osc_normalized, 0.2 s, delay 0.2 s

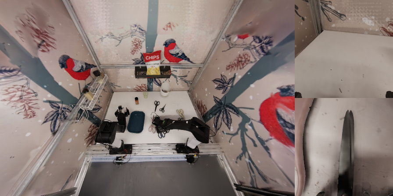R 176 -67 14, 19 6 -98, 31 -95 0, 36. L 364 335 117, 94 27 -20, 27 -96 -3, 86. Camera -120 59 894, 64 0 -77, -1 -100 -1

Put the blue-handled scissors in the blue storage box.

[0.000, 0.000, 0.000, -0.001, -0.006, 0.003, 1.00, 0.000, 0.000, 0.000, 0.000, 0.000, 0.000, -1.00]
